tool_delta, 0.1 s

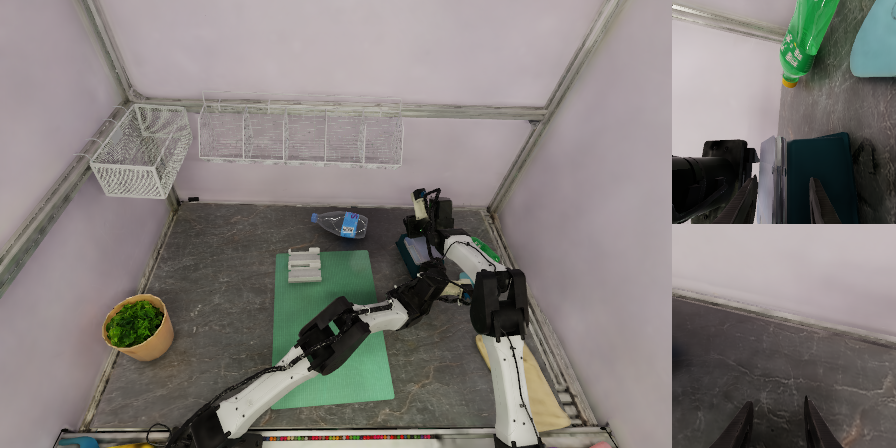R 294 812 747, -22 57 79, 96 -1 27, 37. L 347 815 567, 48 24 84, 7 95 -31, 35. Camera 881, 4 75 66, 100 -6 0

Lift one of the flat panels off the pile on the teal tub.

R497498502500500500499 L500501500499500500499
